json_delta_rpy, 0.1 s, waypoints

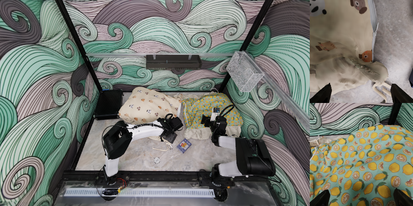R 377 -341 113, 93 -14 -35, -14 -99 2, 93. L 250 -23 74, 36 -9 -93, -52 -85 -12, 83. Camera -153 45 866, 66 1 -75, 1 -100 -1

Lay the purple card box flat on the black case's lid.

{"right": {"position": {"x": -0.1, "y": -0.4, "z": 0.0}, "rotation": {"roll": -0.1, "pitch": 0.0, "yaw": -0.2}}, "left": {"position": {"x": -27.8, "y": -53.0, "z": -8.4}, "rotation": {"roll": 1.5, "pitch": 7.1, "yaw": -7.3}, "grip": 0.88}}
